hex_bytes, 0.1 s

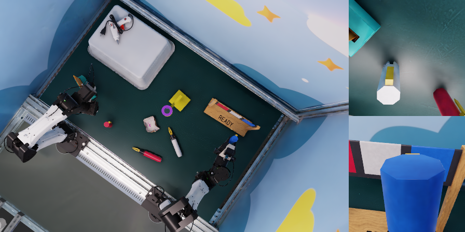R 270 1292 -21, 47 13 87, 88 -7 -46, 26. L -404 1338 140, 10 99 5, 97 -9 -22, 54. Camera 1471, 0 100 7, 100 0 0

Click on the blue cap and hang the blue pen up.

83081F86B7E480880FFFF8077F48017F57F47FC683
